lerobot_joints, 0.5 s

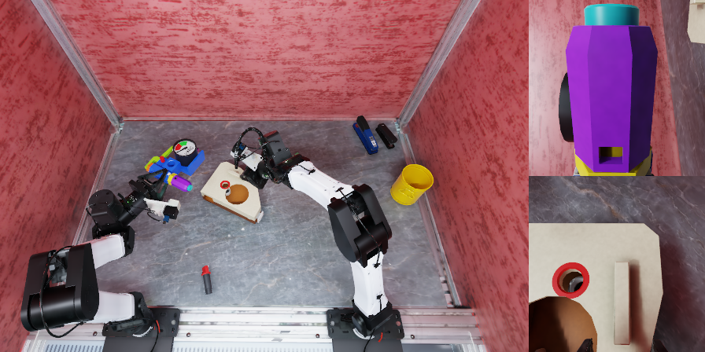R joints 32 118 87 -18 -22 -23, 425 29 111, 33 63 -71, 89 -46 0, 31. L joints 13 84 22 56 46 95, 368 260 183, 83 -55 -8, -5 7 -100, 36. Camera -83 -38 924, 52 1 -85, 1 -100 -1
{"right_j1.pos": 31.5, "right_j2.pos": 118.0, "right_j3.pos": 87.3, "right_j4.pos": -17.6, "right_j5.pos": -22.5, "right_j6.pos": -22.5, "right_grip.pos": 32, "left_j1.pos": 12.8, "left_j2.pos": 83.7, "left_j3.pos": 22.3, "left_j4.pos": 55.9, "left_j5.pos": 45.7, "left_j6.pos": 95.5, "left_grip.pos": 38}

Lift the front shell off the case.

{"right_j1.pos": 32.9, "right_j2.pos": 123.4, "right_j3.pos": 90.4, "right_j4.pos": -15.1, "right_j5.pos": -21.4, "right_j6.pos": -21.0, "right_grip.pos": 31, "left_j1.pos": 12.8, "left_j2.pos": 83.7, "left_j3.pos": 22.3, "left_j4.pos": 55.9, "left_j5.pos": 45.7, "left_j6.pos": 95.0, "left_grip.pos": 0}
